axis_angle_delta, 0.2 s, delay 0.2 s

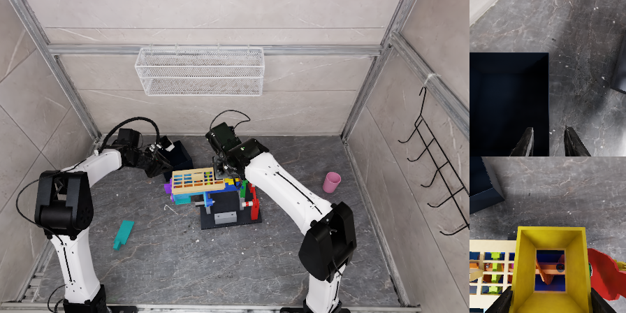R 382 -60 227, 54 8 -83, 14 -99 -1, 63. L 495 185 95, 38 -60 -71, -85 -53 0, 30. Camera -115 -77 873, 65 1 -76, 1 -100 0

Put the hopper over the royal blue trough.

right position: 0.3 -0.5 0.1; rotation: 0.06 -1.00 0.01 0.9; gripper: 2.2
left position: 0.0 0.0 0.0; rotation: -0.75 -0.57 0.34 0.1; gripper: 3.0
